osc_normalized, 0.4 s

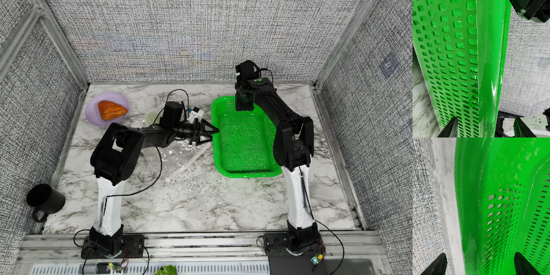R 574 -163 98, 53 2 -85, -85 -3 -53, 66. L 392 -38 96, 0 -96 -26, 1 -26 96, 56. Camera -106 13 894, 52 -2 -85, -2 -100 2

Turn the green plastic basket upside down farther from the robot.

[0.010, 0.000, -0.035, 0.000, 0.021, 0.001, -0.45, 0.002, 0.000, -0.002, -0.004, -0.005, 0.001, -0.20]
